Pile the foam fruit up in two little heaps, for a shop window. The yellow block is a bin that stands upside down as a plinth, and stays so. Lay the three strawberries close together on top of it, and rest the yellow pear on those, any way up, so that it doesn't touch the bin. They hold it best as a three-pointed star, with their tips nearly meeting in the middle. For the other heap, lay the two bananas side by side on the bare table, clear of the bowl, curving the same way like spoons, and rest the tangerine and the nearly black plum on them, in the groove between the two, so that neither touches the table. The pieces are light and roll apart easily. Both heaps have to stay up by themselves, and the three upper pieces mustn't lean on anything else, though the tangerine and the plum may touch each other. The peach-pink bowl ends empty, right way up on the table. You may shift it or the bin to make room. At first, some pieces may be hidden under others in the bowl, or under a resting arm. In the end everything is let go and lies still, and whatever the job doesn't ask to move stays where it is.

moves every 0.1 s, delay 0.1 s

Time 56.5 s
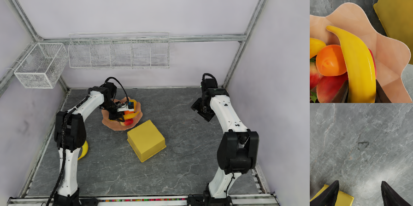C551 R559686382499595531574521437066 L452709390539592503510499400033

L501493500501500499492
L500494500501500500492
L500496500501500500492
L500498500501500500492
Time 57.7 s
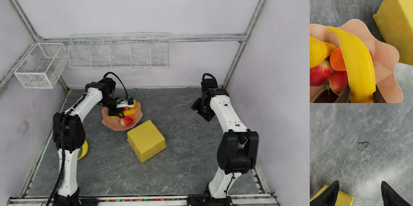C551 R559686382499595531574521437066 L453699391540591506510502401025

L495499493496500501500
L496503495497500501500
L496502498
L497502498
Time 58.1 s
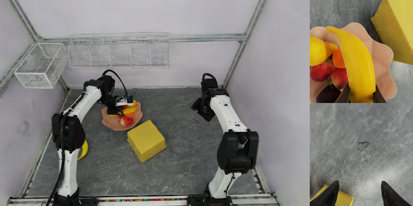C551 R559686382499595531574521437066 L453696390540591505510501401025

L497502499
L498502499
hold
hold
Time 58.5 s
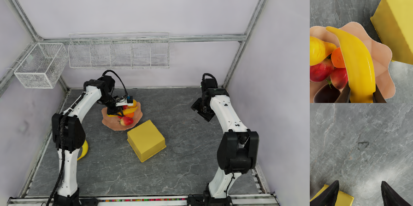C551 R559686382499595531574521437066 L453696390540592504510500401025

hold
L495496494497493504500
L490492488495486507500
L484489482493480510500
L479487478493476511500
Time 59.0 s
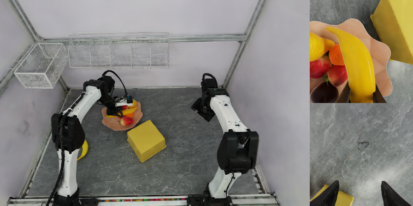C551 R559686382499595531574521437066 L451696388537593504516497401025

L478488477494474512500
L477492477494472512500
L475496479495471513500
L474498480495471513500
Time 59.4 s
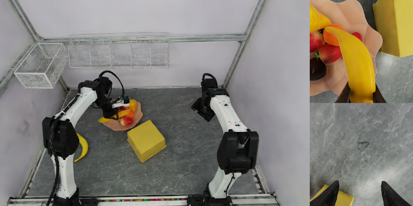C551 R559686382499595531574521437066 L445692380527596505538494408025

L473499482497471513500
L473499482498471513500
L473500483499471513500
L473500485500471513500
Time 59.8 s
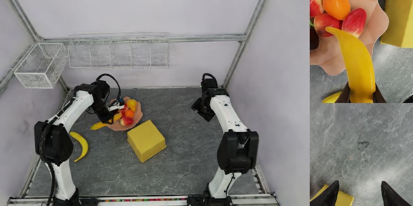C551 R559686382499595531574521437066 L437692372513599504564495423025

L472501486502471513500
L470503487503470513500
L469504489504470513500
L469504492506470513500
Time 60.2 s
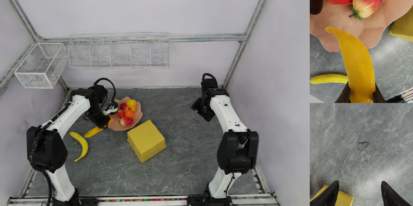C551 R559686382499595531574521437066 L431692366502600504579501439025

L468507495507471513500
L467509495507471514500
L466511498508470514500
L465512501510470514500
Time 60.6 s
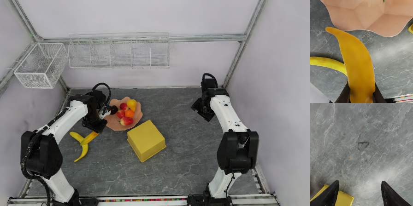C551 R559686382499595531574521437066 L424695361490599505591511460025

L465514504511470514500
L466516506512470514500
L468518509514471514500
L470520511515471514500
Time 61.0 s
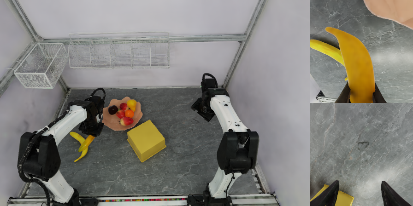C551 R559686382499595531574521437066 L416701358478597505596523485025

L474520513515473514500
L477517515515475513500
L480517514513478512500
L484515511509484510500
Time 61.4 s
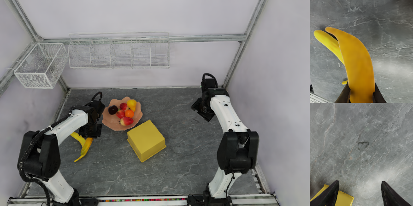C551 R559686382499595531574521437066 L410706359468594509594531510025

L487515508507487509500
L489514507506489509500
L489515506506489509500
L489516505505489509500
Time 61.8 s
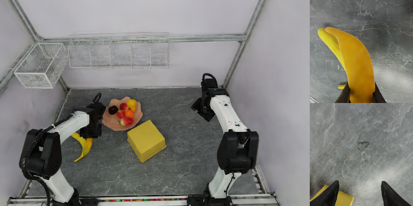C551 R559686382499595531574521437066 L408709361463592511591534523025

L490516504505490509500
L491515504505490509500
L492512504504492508500
L492509503503494507500
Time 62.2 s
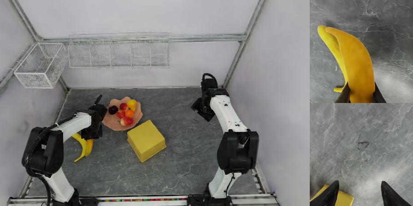C551 R559686382499595531574521437066 L408713361459591511588536532025

L492507503502496507500
L492506502501497507500
L492506501501498507500
L492506501500498506500
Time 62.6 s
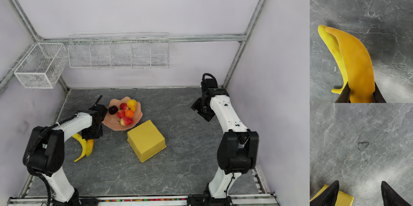C551 R559686382499595531574521437066 L407713362458590512587536534025

L494506501500498505500
L496503501500499504500
L497500501
hold
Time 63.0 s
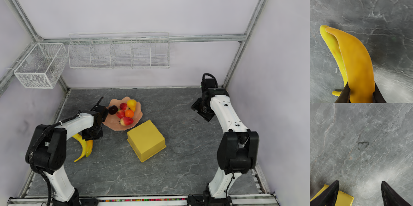C551 R559686382499595531574521437066 L406715362454588511585540535025

hold
hold
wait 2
L501505502499496498500
L501510505498493497500
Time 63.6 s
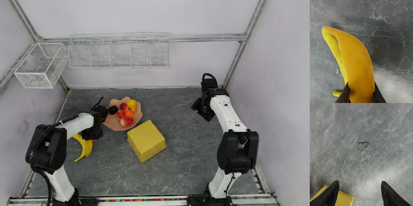C551 R559686382499595531574521437066 L405714362453587511584541536025

L501512507498492496500
L502511507499494496500
L501508503500495496500
L501507502500497497500
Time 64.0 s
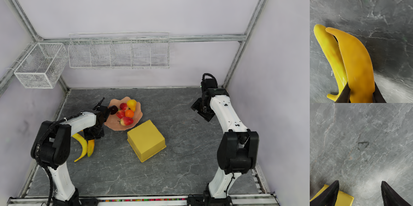C551 R559686382499595531574521437066 L406718363453588508582541539025

L501507503500498497500
L501509502500498497500
L500510501500498497500
L500508500500498497500
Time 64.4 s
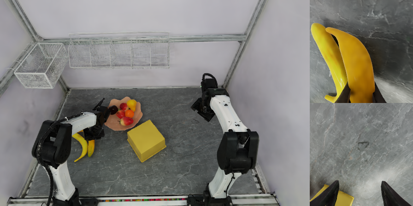C551 R559686382499595531574521437066 L406720364453588507582541540025

L500507499499498497500
L500506498499499497500
L501505498499499497500
L500505498499499497500
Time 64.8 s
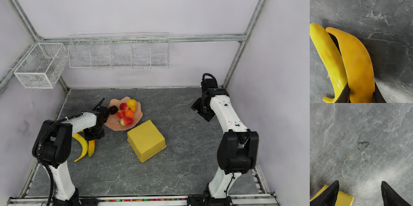C551 R559686382499595531574521437066 L405720364453588508582540541025

L500504499499499497500
L500503499
L501503499
L501502499
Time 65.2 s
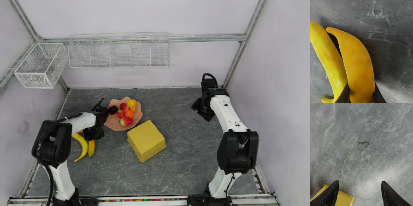C551 R559686382499595531574521437066 L405721364455589507582539542025

hold
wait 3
L499501499
L498501499
hold
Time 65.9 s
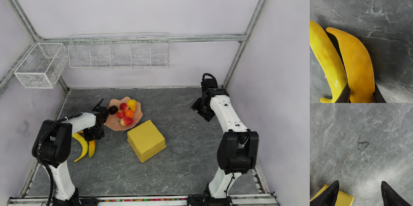C551 R559686382499595531574521437066 L406722363455589507583538542025

hold
L499499500500500501515
L500499500500500501515
L500499500500500500511
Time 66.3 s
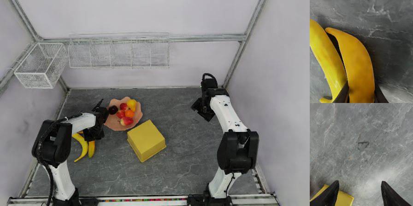C551 R559686382499595531574521437066 L405722363455589506582538542034

hold
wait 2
L505489500
L510479499
L519467504
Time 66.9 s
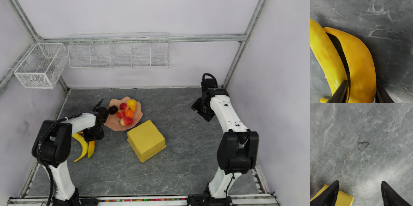C551 R559686382499595531574521437066 L405721363455589505582539541039

L526457510504499499500
L530458519509496497506
L529464522513492496506
L522474519512491496500
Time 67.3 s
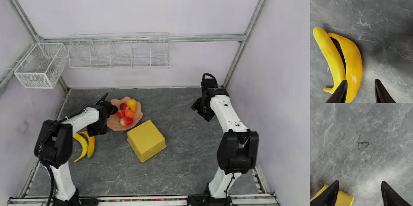C551 R559686382499595531574521437066 L413712368456589511583536543043

L522479522513490494513
L523482527513490493513
L522485526512491493508
L525486530513491492513
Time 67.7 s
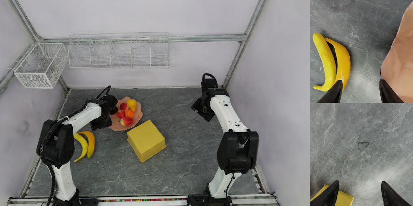C551 R559686382499595531574521437066 L419706376459589519581525553057

L527486531514491491513
L526487530513492492507
L527487532514492491500
L525488532514492490500
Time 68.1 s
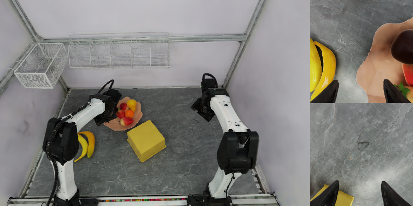C551 R559686382499595531574521437066 L426702385463589527577513562069

L524489533514492490500
L520491525511494492500
L517494523510495492500
L516496521509496493500
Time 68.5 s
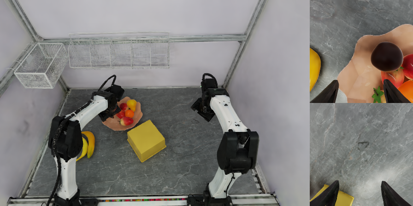C551 R559686382499595531574521437066 L430701392467588533574503567069

L515497522509496493500
L514497521508497493500
L513496518508497493500
L512495517508497494500
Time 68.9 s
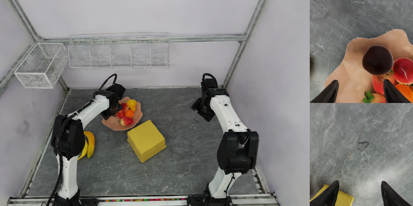C551 R559686382499595531574521437066 L432702397469588537572496569069

L511495517508497494500
L511495518507498494500
L511496517507498494500
L510495514506498495500
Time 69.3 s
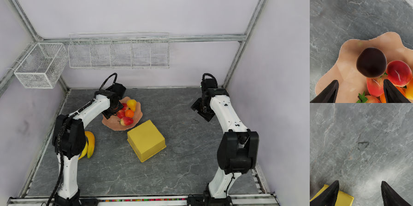C551 R559686382499595531574521437066 L433702399471587539571492570069

L509495511505499496500
L508494509504499497500
L507494509504499497500
L507494508504499497500
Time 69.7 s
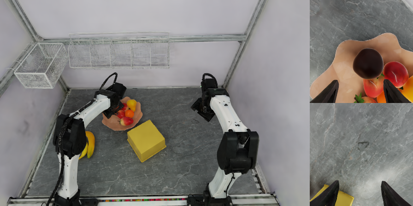C551 R559686382499595531574521437066 L434702400471587540570490571069

L506495507504499497500
L506496506503500498500
L504497505
L503498503
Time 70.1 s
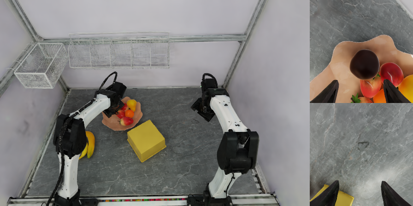C551 R559686382499595531574521437066 L435701402473586542569487571069

L502499501
hold
hold
L498511505497501497500
L494521512494501494500
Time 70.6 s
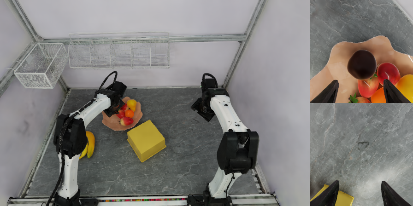C551 R559686382499595531574521437066 L435701402473586543569486571069

L491529515495501495500
L488532514496501497500
L488525509
L493518507
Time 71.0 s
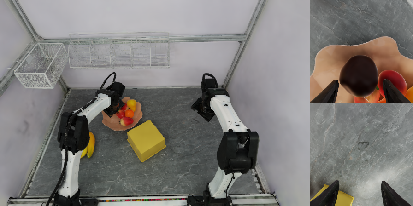C551 R559686382499595531574521437066 L434710407478589539568485572069

L495512503
L495509501
L493507498498502501495
L493507497497501502495
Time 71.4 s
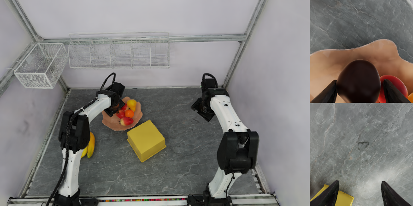C551 R559686382499595531574521437066 L435711409479589541568483571068

L493508497497501502492
L493508496497501502492
L493506496498501502492
L494505497498500501492
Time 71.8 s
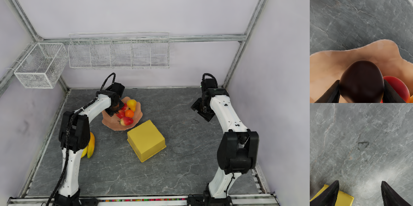C551 R559686382499595531574521437066 L434711409479589541569484570059

L495503497498500501492
L497501497498500501492
L498501497498500501492
L498501497499500501495
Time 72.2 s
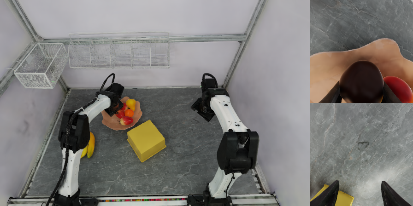C551 R559686382499595531574521437066 L433712409479589540570485570053

L498501497499499501495
L499494497499499501506
L499486497
L500472497
